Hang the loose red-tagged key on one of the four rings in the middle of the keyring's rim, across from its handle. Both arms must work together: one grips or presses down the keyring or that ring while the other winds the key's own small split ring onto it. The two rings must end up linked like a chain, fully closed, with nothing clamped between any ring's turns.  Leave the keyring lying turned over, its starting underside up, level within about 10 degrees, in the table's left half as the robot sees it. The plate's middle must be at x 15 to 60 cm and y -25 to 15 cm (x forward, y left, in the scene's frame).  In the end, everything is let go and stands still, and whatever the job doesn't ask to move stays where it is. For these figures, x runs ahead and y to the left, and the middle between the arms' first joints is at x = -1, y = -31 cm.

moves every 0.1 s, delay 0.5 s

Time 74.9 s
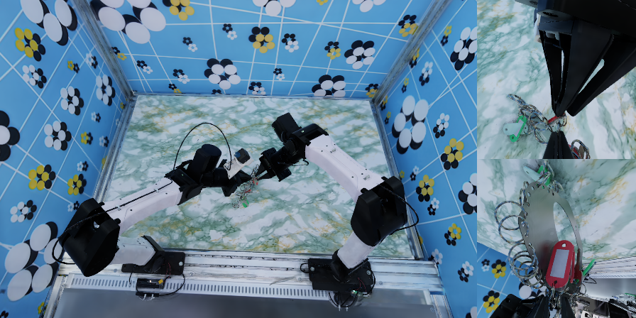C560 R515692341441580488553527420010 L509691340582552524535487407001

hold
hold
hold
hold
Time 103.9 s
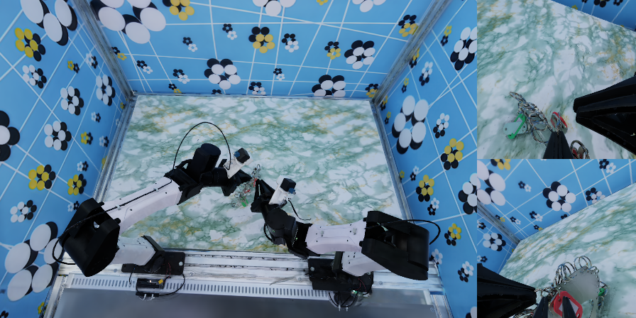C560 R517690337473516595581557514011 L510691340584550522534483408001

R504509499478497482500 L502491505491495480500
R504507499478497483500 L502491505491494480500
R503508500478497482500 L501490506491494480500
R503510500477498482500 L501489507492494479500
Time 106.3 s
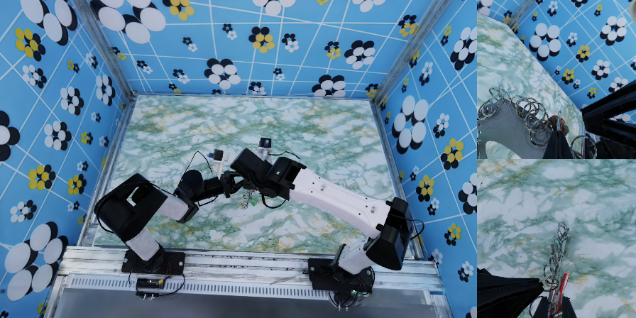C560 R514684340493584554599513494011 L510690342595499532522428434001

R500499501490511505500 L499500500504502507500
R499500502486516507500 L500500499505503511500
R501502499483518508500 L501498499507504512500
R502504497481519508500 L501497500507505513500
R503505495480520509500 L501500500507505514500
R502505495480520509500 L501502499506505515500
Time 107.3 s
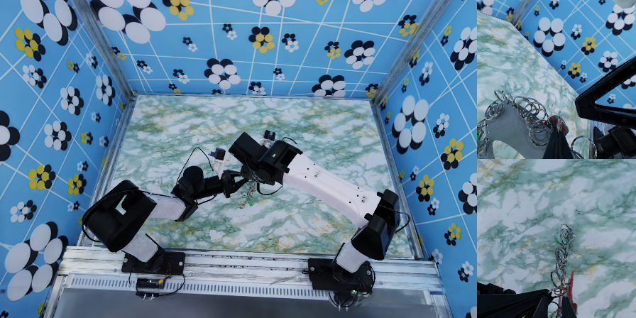C560 R513683343493591540593520471011 L510690342595508531529436429001

R501507492479520508500 L500500497506506514500
R500507492479519508500 L499499496507506514500
R500508491479519509500 L499497496507506514500
R499509491479520509500 L499497496507505514500
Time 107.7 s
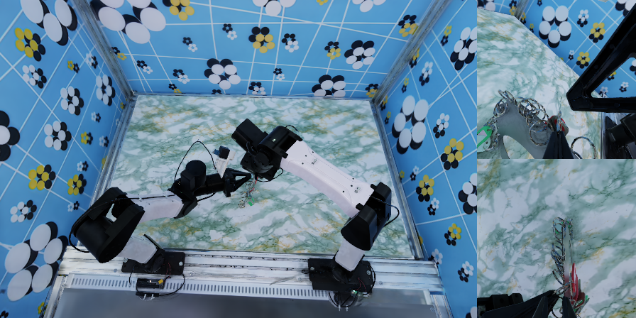C560 R513683345489596524582523447012 L510690342594520529535445424001

R499509490478520509500 L499497497507505514500
R498508490478520509500 L498498497507504514500
R498507489478519509500 L499498496507505514500
R499506488479519509500 L499497495507505514500
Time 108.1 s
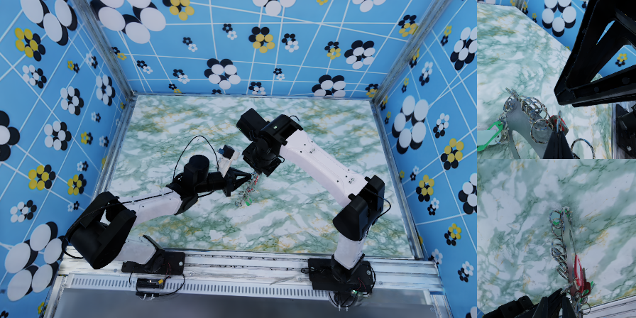C560 R513685346482598510568520429012 L510691342592529527538455419001

R499506487478519509500 L499496495507505514500
R499507487482514506500 L499495495505504510500
R499507488487509503500 L499494495503503507500
R498506488491505501500 L498494495502503504500
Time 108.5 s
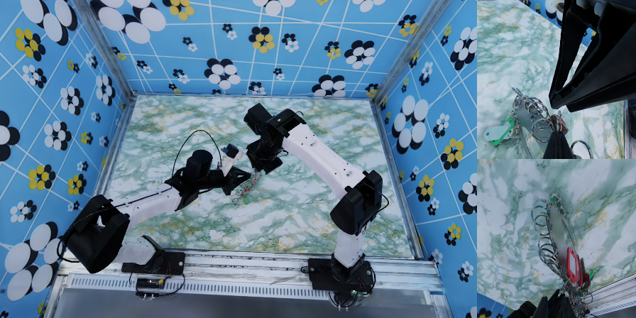C560 R513687347474597499553513417012 L509691342589537527541464416001

R499507489493503500500 L499492496501503502500
R500508490494502499500 L501489496502503501500
R501507491495501499500 L501488497
R500505493496501499500 L501488497
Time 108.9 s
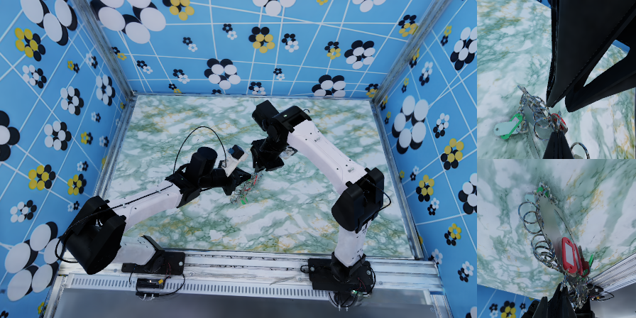C560 R513687346465593491539506408012 L509693342585546526542472414001

R500503496 L501493497
R500501497 L501499497
R501502498 L501502497
R501501499 L501501498
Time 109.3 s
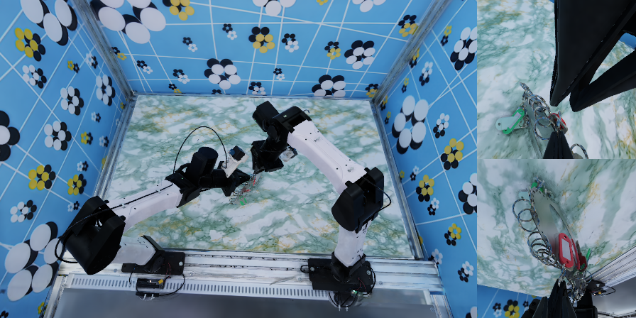C560 R513688345465593489538503407012 L509692342584547526542474413001

R501501499
hold
hold
hold
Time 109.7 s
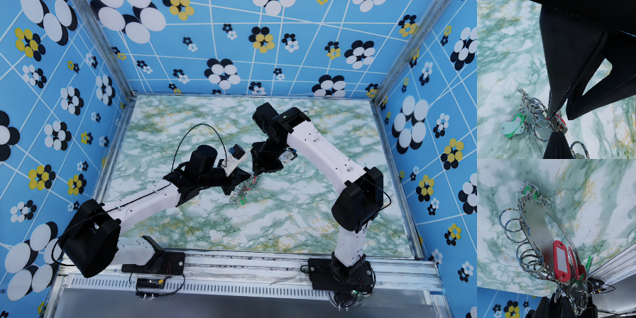C560 R513688344465593487537501407012 L509690341585547526541475412001

hold
hold
hold
hold
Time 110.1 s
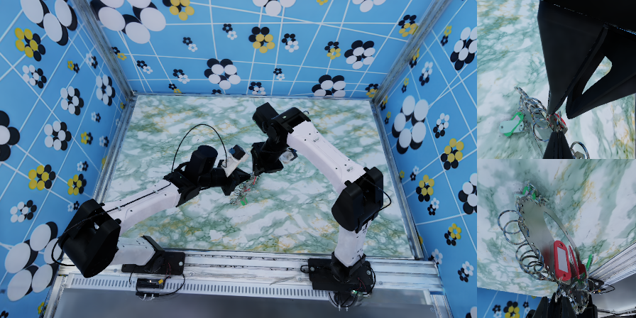C560 R513688344465593487537501407012 L509690341585547525540475412001

R500500500498501507500
R500500500495502514500
R499500499494503520500
R498491503496503524500
R494483503498503527500
R491480502499502529500
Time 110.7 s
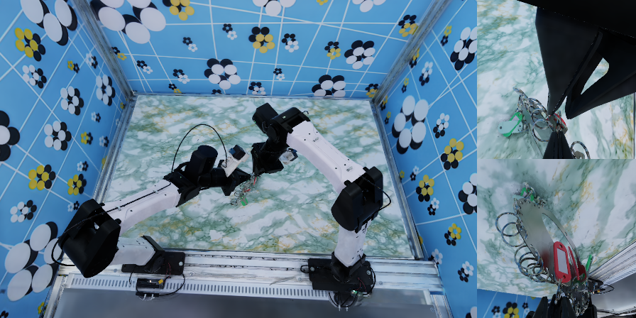C560 R513689343465593486537499407012 L509690341585547525540474412001

R490483501501501523500
R489485502503500516500
R489484502506499511500
R491486502506499509500
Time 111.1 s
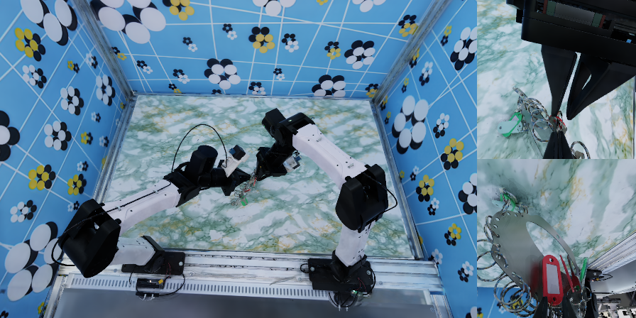C560 R516694342451584478531493405012 L509690341585547525540474412001

R494487501505499507500
R495487500505499506500
R496487500504499505500
R496487500504499505500
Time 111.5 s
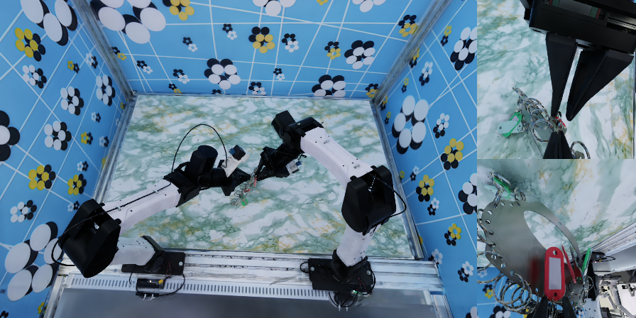C560 R514693343439576477530495405012 L509690341585547525540474412001

R496487500504499505500
R496487500504499505500
R497488500504499504500
R498492500503499503500
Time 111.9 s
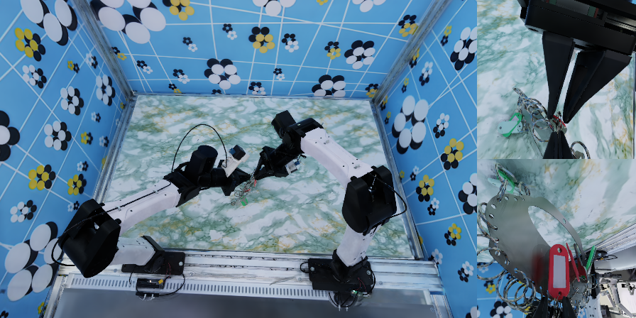C560 R514693343438575478530496405012 L509690341585546525540474412001

R498496500
hold
hold
hold
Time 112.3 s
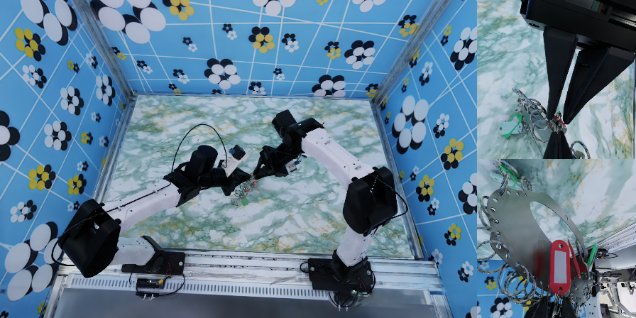C560 R513691343436574480530500405012 L509690341585546525540474412001

R500502500499500504500
R501502500497501509500
R502503500496501512500
R502500501496502514500
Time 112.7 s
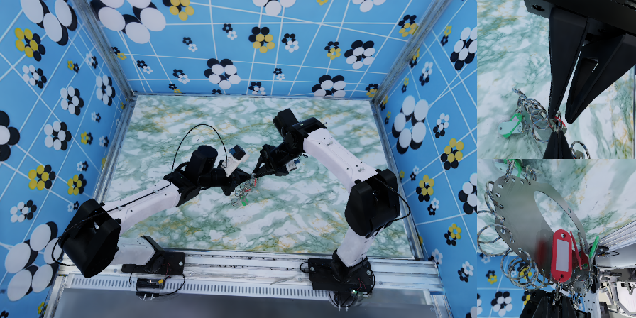C560 R513690343435573480530501405012 L509690341585546525540474412001

R502499502496502515500
R501498502496502516500
R501497502497501511500
R501496502498501507500
R501496502499501504500
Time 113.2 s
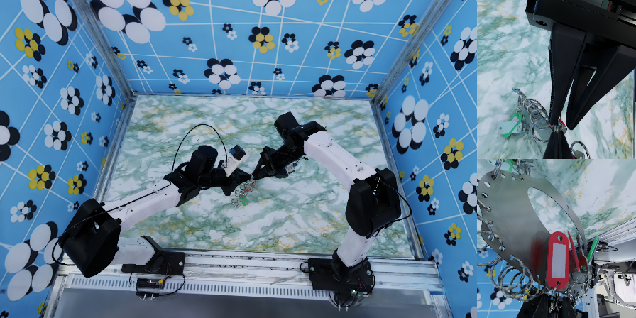C560 R513692342428566478530501405012 L509690341585546525540474412001

R502498502
R502499502
R503499502
R503499502
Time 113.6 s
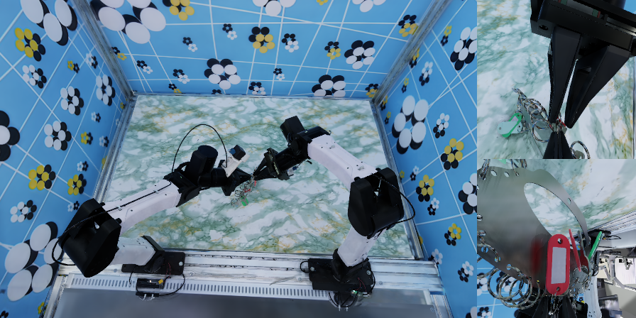C560 R513692342421557477529502404012 L509690341585546524539474412001

R502499501
hold
hold
hold
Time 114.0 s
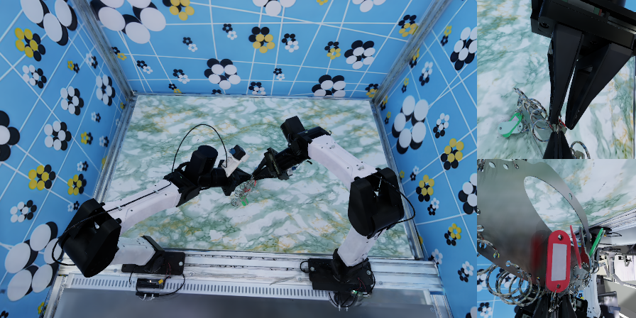C560 R513691342420555477529502404012 L509690341585546525540474412001

hold
hold
R501501501
R502501502
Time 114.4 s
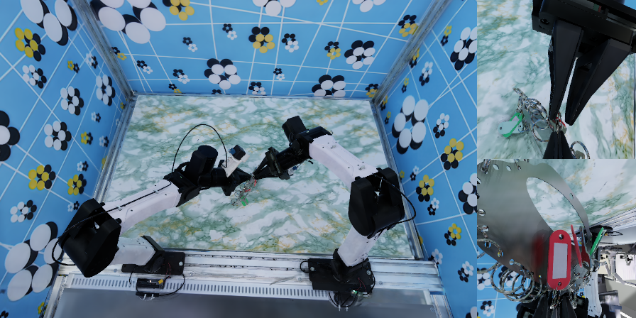C560 R513691343419555478528502404012 L509690341585547525540474412001

R502501502
R502501502
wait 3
R500501500500499499495
R500501500500499499495
R500501501500500499495
hold
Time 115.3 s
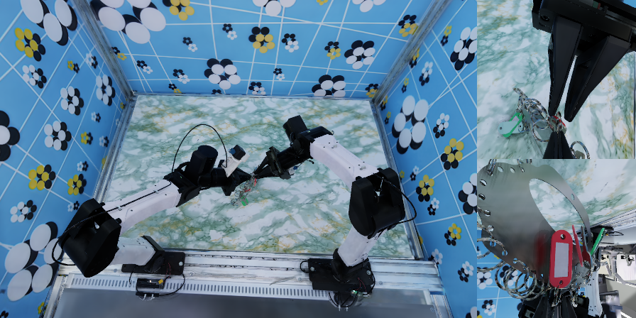C560 R514691343419555478528503404012 L509690341585547525540474412001

hold
hold
hold
R500502501500500500506
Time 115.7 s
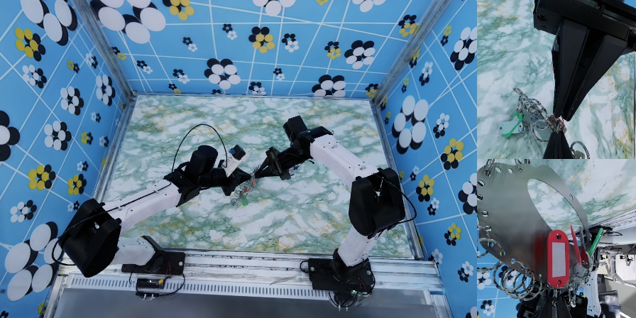C560 R514691343419555477529503404004 L509690341585547525540474412001

R500502501
R500502501
R500502501
R500502501
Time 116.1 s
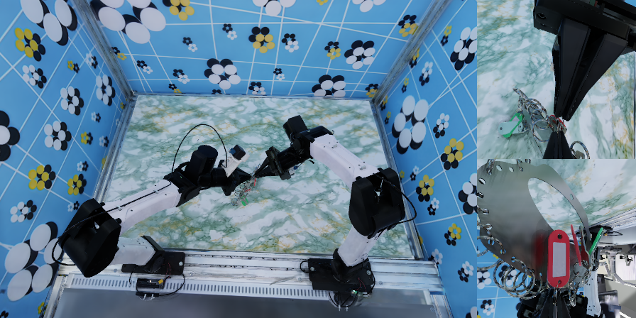C560 R514691343419555477529503404003 L509690341585546525540474412001

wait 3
R500500500507496501500 L500501499501501500500
R500500500514492501500 L500501499503502501500
R500499499519489501500 L500500499505504501500
R501499499523487501500 L500500499507505501500
R501497499524485501500 L500500499507506502500
R501495499525484500500 L501500497508507502500
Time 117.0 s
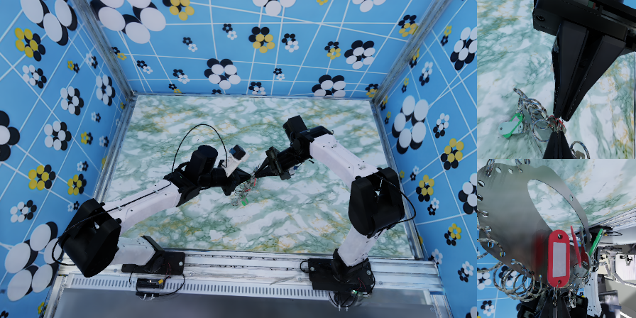C560 R514691343420555477529503404003 L509690341585546525540475412001

R500494498526483500500 L501500497508507502500
R500495496525482499500 L501501497507507502500
R500495496524482498500 L501501497507507501500
R500494496524482497500 L501501497507507501500
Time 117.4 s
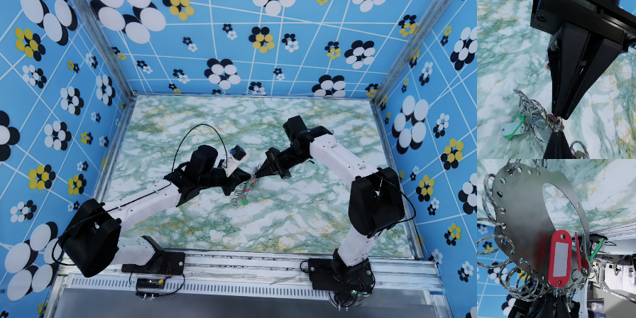C560 R514692343421558478538518410003 L509690341585546525538479410001

R500495495523481497500 L501501497507507501500
R501495495522481496500 L501501497507507502500
R501496495521481495500 L501502497507508502500
R501496495520480495500 L501502497507508502500
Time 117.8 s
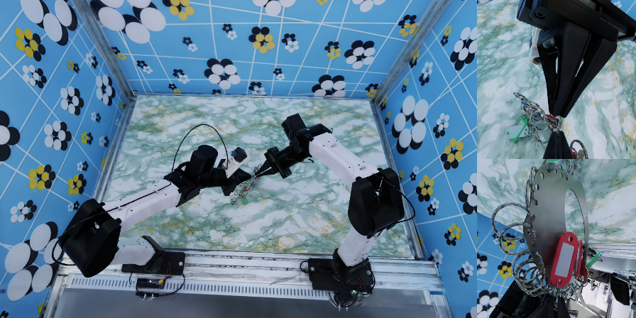C560 R514691343426564480553538424003 L509690341585546525534487407001

R501498495518480494500 L501502497507508502500
R501499495517480493500 L501503497506507502500
R501500495516480492500 L500504497506507502500
R501501495515480491500 L500504497506507502500
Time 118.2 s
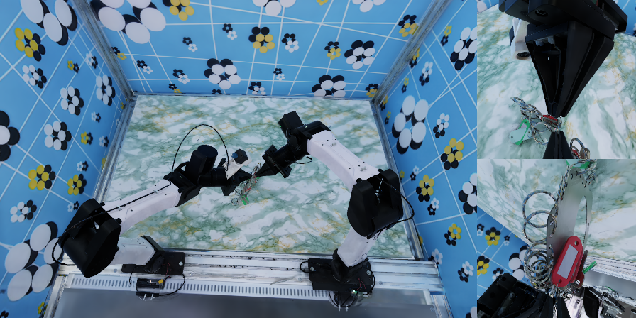C560 R514690343431570481565547441003 L510690341586545524531493405001

R501501495514480494500 L500504497506508502500
R502501495513480496500 L501504497506508502500
R503502495511480499500 L501504496506508502500
R503502495511480500500 L501504497506507503500
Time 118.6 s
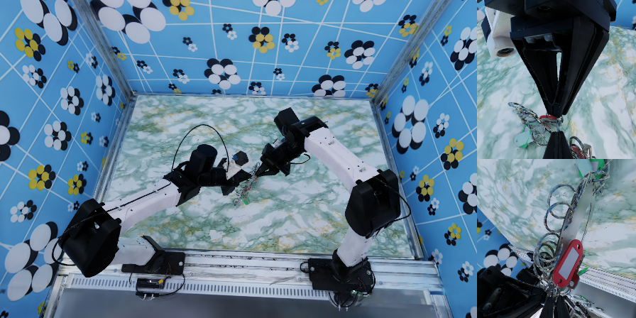C560 R514689342440578481578551464003 L510689341586545524526501403001

R502503495510480501500 L501504498506507503500
R503503495510479501500 L500505498505507503500
R502502496510479501500 L500505498505507503500
R503503495510479500500 L500506498505507503500
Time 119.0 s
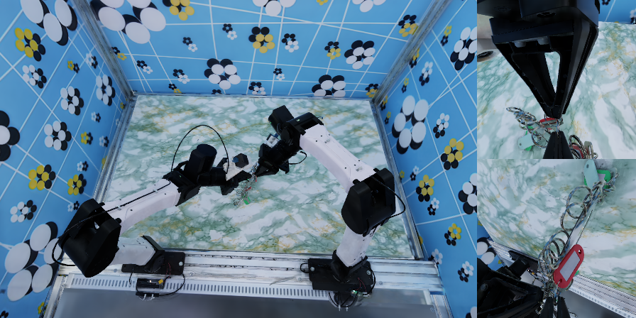C560 R514689342445582481584552482003 L510689341587544522522507403001

R503503495507485499500 L500506498503506503500
R503503494505490498500 L500506498501504502500
R503503495502494498500 L499506498499503502500
R502503495501496497500 L499506498498503501500
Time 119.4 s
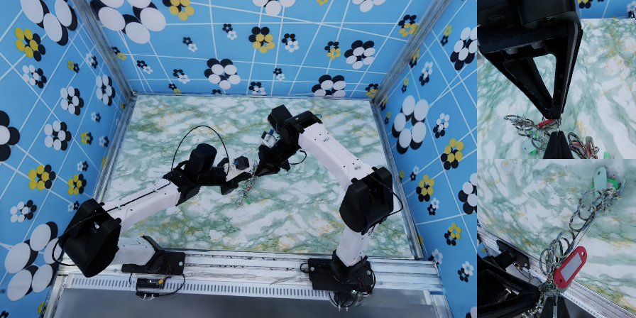C560 R514689342447582479583555503003 L510688341587543522517514402001

R502503495501497497500 L499506498498503501500
R502503495500498497500 L499506498498502501500
R502502496500498497500 L499505498
R502501497 L500503498
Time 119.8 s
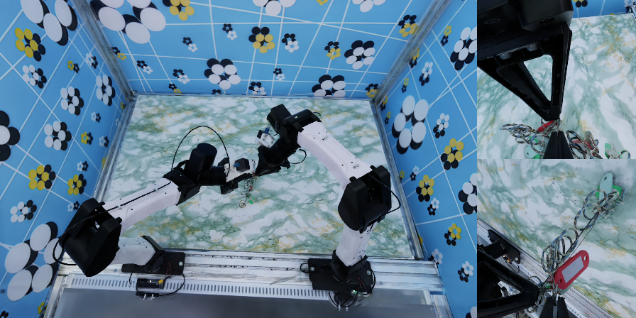C560 R515689342447582479581556515003 L510688341588543521514518403001

R501501498 L500502499
hold
hold
hold
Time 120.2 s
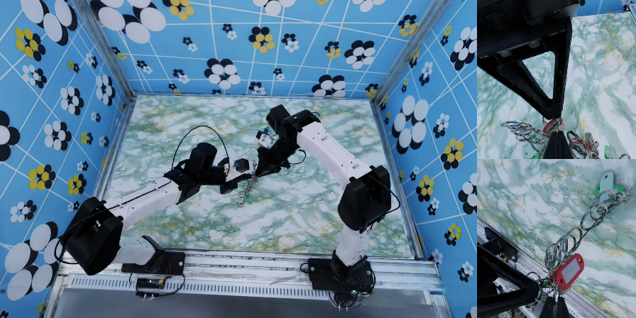C560 R515689341449583478582555517003 L510689340588544519512517402001

hold
R501500498501501501500 L500500500502501501500
R501501496 L500500500503502501500
R502501493502502501500 L500500500505503501500
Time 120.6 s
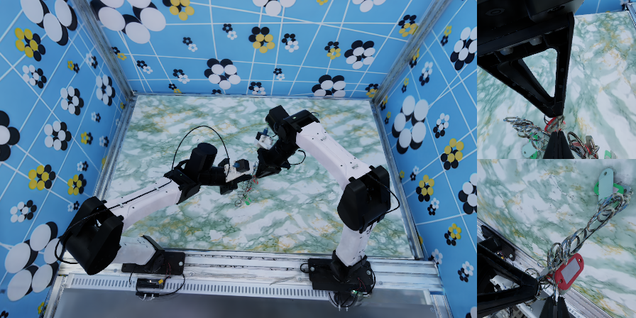C560 R515690341450584477583554518003 L510690340588545518511517402001

R502500492503503501500 L500499500506503501500
R503497493504503501500 L500496500510506501500
R503496495504504501500 L500495501514508502500
R501497497504504502500 L500495501517510503500
R501498497504504502500 L501496501518511503500
R501499497504504501500 L501496501519512503500
R501499497503504501500 L501496501519512503500
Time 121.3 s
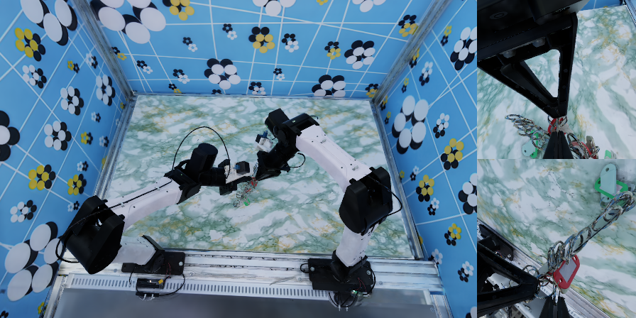C560 R515691338450584478583553518003 L510691340587546517508521402001

R501499497503503501500 L501496500519512504500
R501499497503503501500 L501496500519512504500
R501498497503503501500 L500496501514509502500
R501498497502503501500 L500496501509506501500
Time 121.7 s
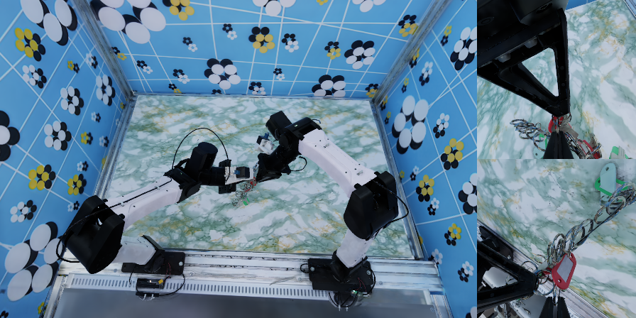C560 R515691338449584481582554518003 L510691339588546514497535406001

R501497498502502501500 L501495501505503500500
R501498498 L501495501503501499500
R502498498 L501496501
R502497498 L501496501
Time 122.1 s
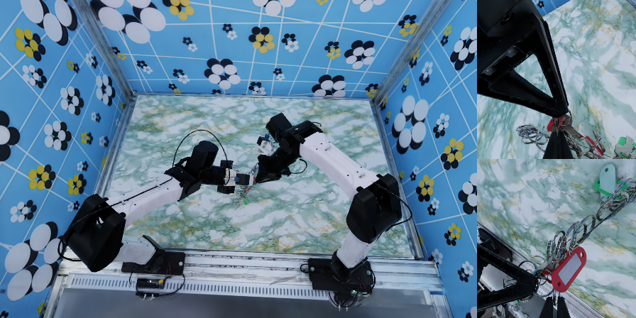C560 R515692337449584484583553518003 L510691339587547512485549414001

R502497498 L501496501
R501498499 L501496502
L500497502
L500497502
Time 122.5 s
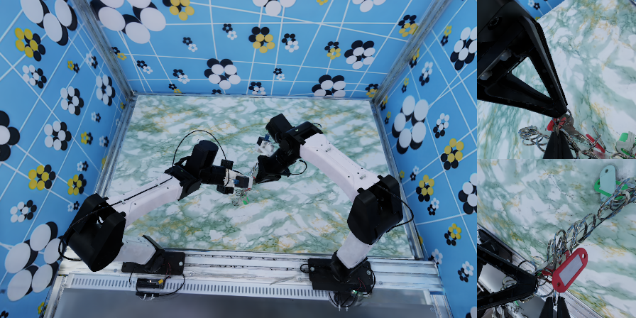C560 R515692337449584485582554518003 L509691339587547511483551416001

L500498502
L500498502
L500498502
L500498502
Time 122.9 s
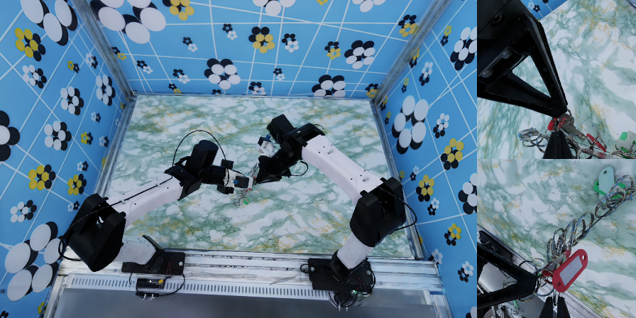C560 R515691337448584486583553518003 L510691339588547511483552416001

L500498501
L500498501
L500498501
L500498501
L500498501
L500498501
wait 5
R500500499498499500500 L500499501506503501500
R500500499497499499500 L500499501511506503500
R500500499495498499500 L500499500515509504500
R500500499494497499500 L500499500517511504500
R500501498494497499500 L500500500517512505500
R499503497494497499500 L499501499517512505500
R499504497493497499500 L499502499516512505500
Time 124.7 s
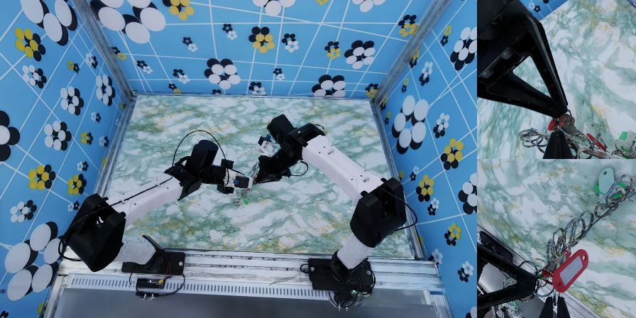C560 R515691337448584487583554518003 L510691339588546511482554418001

R499505497493497499500 L499502499516513505500
R499505497493497499500 L500502500516513505500
R499505498493497499500 L500501500516513505500
R500505498494498499500 L501501500511510504500
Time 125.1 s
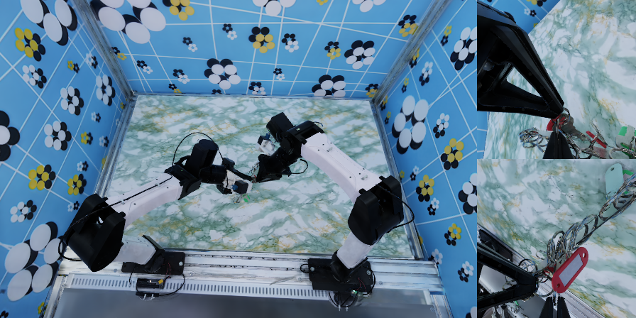C560 R515691337449585484583553519003 L510690339588547511473566430001

R500505498494499499500 L501502500506507502500
R501505498495499499500 L502502500503505501500
R501505498495499499500 L502501500501504501500
R501505498496499499500 L502501501500503500500
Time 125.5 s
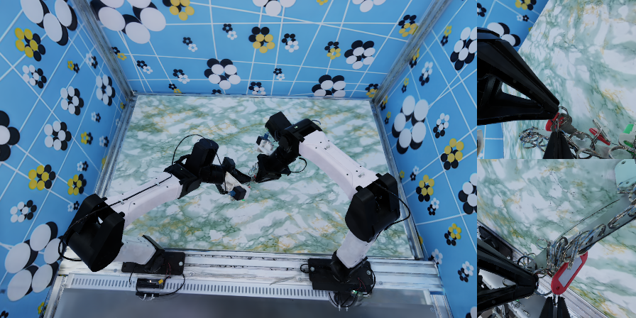C560 R515691337450584481583553519003 L509690339587549509464575444001

R501504499 L503501501
R501503499 L503499501
L502497501
L501497501
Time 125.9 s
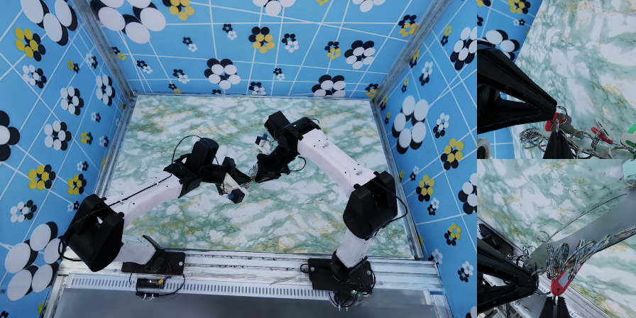C560 R514691337450584478582554519003 L509690339586550509460577450001

L501496501
L501497501
L501497501
L501497501
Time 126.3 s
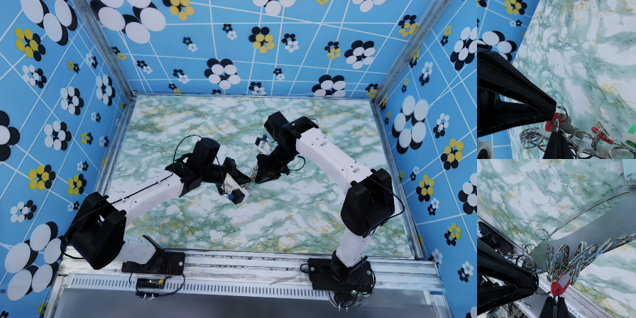C560 R515692337450583476582554518003 L509691339586551507459576450001

R501498501 L501497501
R502496502 L501497501
R501497502500500500514 L501497501
R501498502500500500507
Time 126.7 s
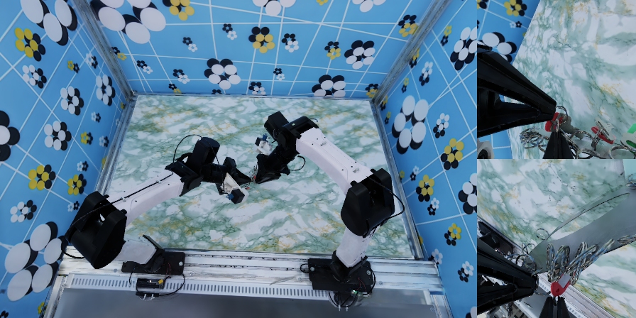C560 R515692337450583476582554518003 L509691339586551506459576450001

R500499503
R497496507504500502500 L497514492496501504500
R496495509506501504500 L496519488493501505500
R495495510506501504500 L496519488493501505500
R495495510506501504500 L495518489494500505500
